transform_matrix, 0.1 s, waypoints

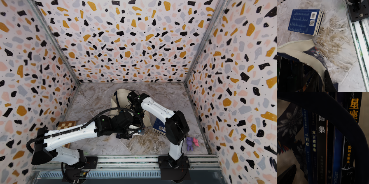R 248 -37 134, -10 26 -96, 98 17 -5, 91. L 141 -47 203, 20 -56 -81, -93 15 -33, 8. Camera -122 -67 895, 64 -1 -77, 0 -100 0
right matrix: -0.148 0.984 -0.096 0.248 0.951 0.168 0.259 -0.037 0.271 -0.053 -0.961 0.134; gripper: 0.091
left matrix: -0.302 -0.933 0.195 0.141 -0.818 0.149 -0.555 -0.047 0.489 -0.327 -0.808 0.203; gripper: 0.008

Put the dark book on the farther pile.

right matrix: -0.154 0.986 -0.057 0.258 0.951 0.163 0.264 -0.034 0.269 -0.014 -0.963 0.121; gripper: 0.092
left matrix: -0.297 -0.936 0.187 0.140 -0.820 0.150 -0.552 -0.047 0.489 -0.317 -0.813 0.201; gripper: 0.000
